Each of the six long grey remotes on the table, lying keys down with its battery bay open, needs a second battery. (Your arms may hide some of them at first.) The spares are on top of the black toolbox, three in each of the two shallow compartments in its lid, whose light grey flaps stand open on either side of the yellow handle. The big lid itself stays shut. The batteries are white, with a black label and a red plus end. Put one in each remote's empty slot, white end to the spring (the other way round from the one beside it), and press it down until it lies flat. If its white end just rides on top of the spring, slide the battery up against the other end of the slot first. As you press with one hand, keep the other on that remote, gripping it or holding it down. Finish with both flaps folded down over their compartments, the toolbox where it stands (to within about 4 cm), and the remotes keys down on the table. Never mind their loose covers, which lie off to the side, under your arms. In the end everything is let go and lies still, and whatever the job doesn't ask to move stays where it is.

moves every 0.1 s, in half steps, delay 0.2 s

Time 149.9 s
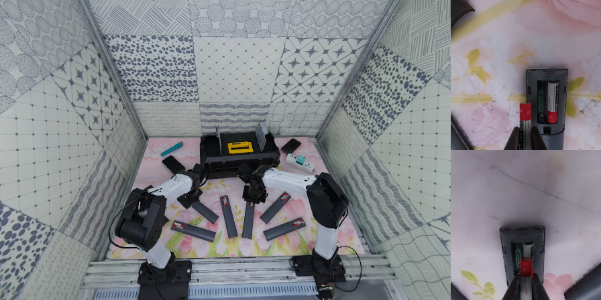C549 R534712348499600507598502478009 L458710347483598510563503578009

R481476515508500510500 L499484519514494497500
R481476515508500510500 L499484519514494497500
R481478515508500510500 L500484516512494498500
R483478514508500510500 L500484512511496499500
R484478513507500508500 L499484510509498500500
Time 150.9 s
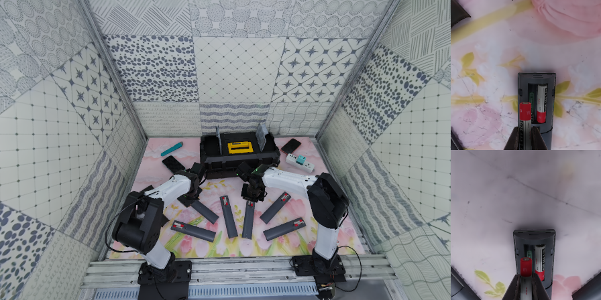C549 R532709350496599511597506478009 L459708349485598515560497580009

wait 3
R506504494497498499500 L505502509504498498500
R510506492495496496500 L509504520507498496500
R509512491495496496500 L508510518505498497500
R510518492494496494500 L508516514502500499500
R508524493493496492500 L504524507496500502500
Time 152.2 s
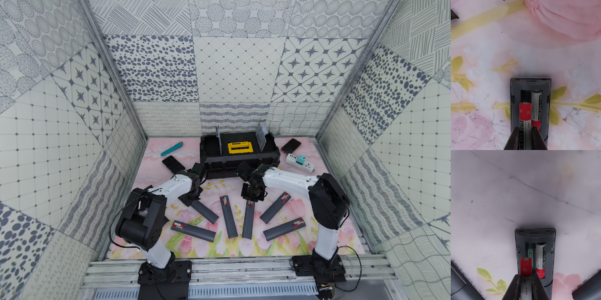C549 R532710350496599510597506478009 L459711352485597517560496580009

R505528502498496492500 L496516502497502506500
R507526508501496493500 L493516504498502508500
R509526511502496492500 L489514506499502510500
R509526509502496492500 L491514505498502508500
R510528506500496491500 L495514503497502506500
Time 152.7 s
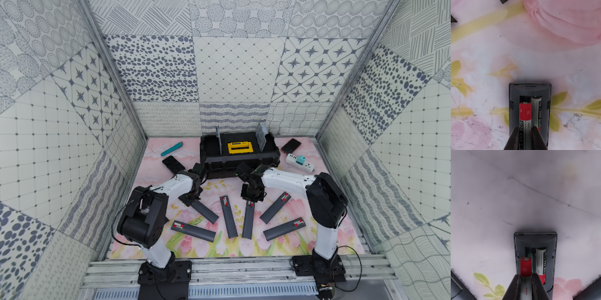C549 R532711351497599511598505479009 L458712352482597517560497580009

R510528501498496492500 L497514499496502505500
R511528499497498490500 L499512498496502505500
R511528499498498492500 L500512500
R511528499495498491500 L500512500
R508524498496498493500 L502510499
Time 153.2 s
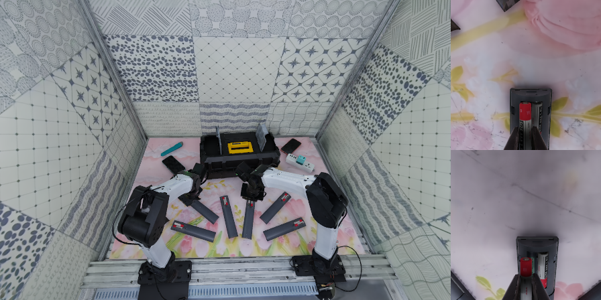C549 R532711352498599513598505479009 L457712353480596518560498580009

R507516496497498495500 L504510500
R507514496 L506508499
R505512497 L506508499
R503508496 L507508496
L507508496
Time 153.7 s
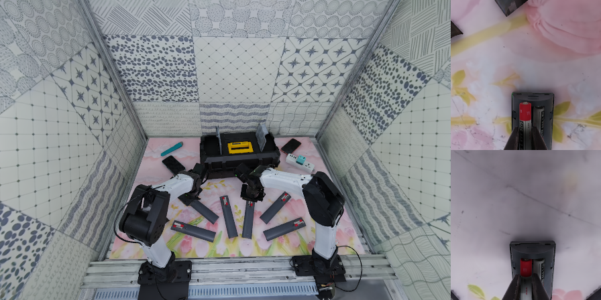C549 R532714352500599511598502480009 L456713353478596517560500580009

L507508496
L507508496
R502498499500500500509 L507506496
R502496499500500500509 L507506496
R502494499500500500507 L507506496
R502490499 L505506497
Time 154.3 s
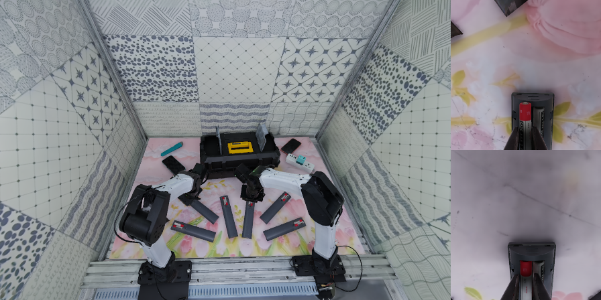C549 R532714352501599511598502481017 L456713353478596517560500580009

R502492499 L505492497
R502492499 L505478497
R502492499 L507468496
R502492499 L506460499
R502492499 L505458502
R502492499 L505464502
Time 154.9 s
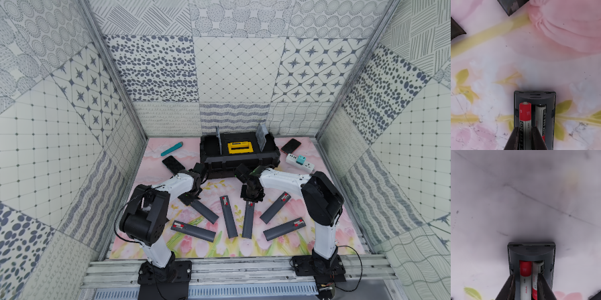C549 R532714352501599511598502481018 L456711353477596515560502580009

R502492499 L507472496502500492500
R500492500 L509478491503500489500
R500492500 L511480487505500488500
R498492501 L511484483505500488500
R498492501 L511488483505500488500
